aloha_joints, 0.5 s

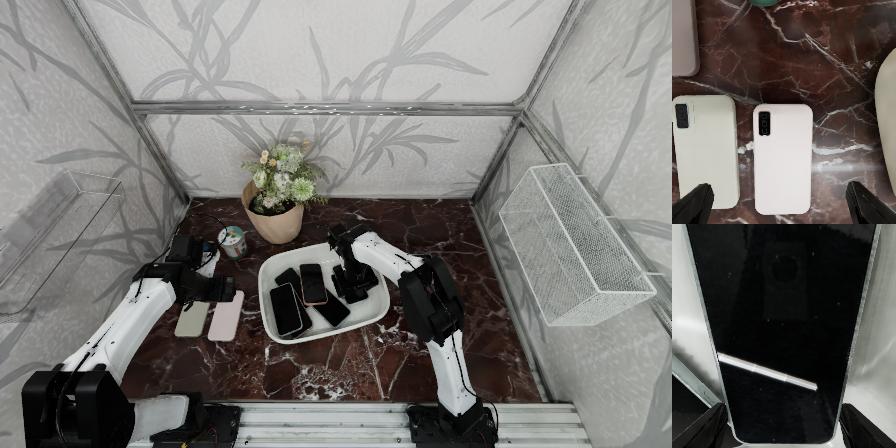R joints 34 126 98 -67 0 15, 332 -83 33, -7 -4 -100, 32 -95 2, 72. L joints 0 77 56 -49 1 0, 289 300 113, 32 -2 -95, 0 -100 2, 87. Camera -60 -28 847, 62 0 -78, 0 -100 0
[0.004, 1.348, 0.971, -0.864, 0.025, -0.003, 0.99, 0.590, 2.191, 1.709, -1.170, -0.002, 0.258, 0.82]

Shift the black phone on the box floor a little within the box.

[0.004, 1.348, 0.971, -0.864, 0.025, -0.003, 1.00, 0.588, 2.165, 1.714, -1.165, -0.002, 0.262, 0.64]
